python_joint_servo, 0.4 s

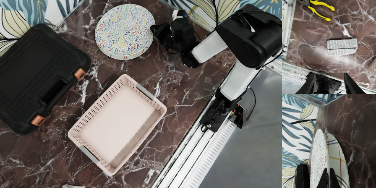R joints -15 101 24 54 -1 69, 396 -400 51, 89 -20 -40, -44 -25 -86, 4. L joints 12 71 69 -81 -1 -11, 207 353 178, 11 5 -99, 37 -93 0, 52. Camera 145 8 755, 17 -21 -96, -80 -60 -1
right.servo_j([-0.256, 1.760, 0.422, 0.935, -0.012, 1.207])
right.gripper.move(0.004)
left.servo_j([0.214, 1.234, 1.211, -1.413, -0.017, -0.183])
left.gripper.move(0.052)

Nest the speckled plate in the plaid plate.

right.servo_j([-0.257, 1.777, 0.419, 0.962, -0.017, 1.208])
right.gripper.move(0.042)
